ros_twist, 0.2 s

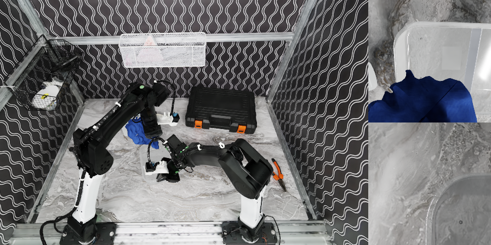R 200 46 57, -18 65 -74, 97 25 -1, 6. L 347 65 180, 1 -3 -100, -96 -29 0, 52. Camera -156 -72 869, 64 1 -77, -1 -100 -2

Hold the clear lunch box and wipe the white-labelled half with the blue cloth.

right_twist: {linear: {x: 0.000, y: 0.000, z: 0.000}, angular: {x: 0.00, y: 0.00, z: 0.00}}
right_gripper: {position: 0.000}
left_twist: {linear: {x: -0.005, y: 0.005, z: -0.089}, angular: {x: 0.11, y: 0.05, z: -0.01}}
left_gripper: {position: 0.012}
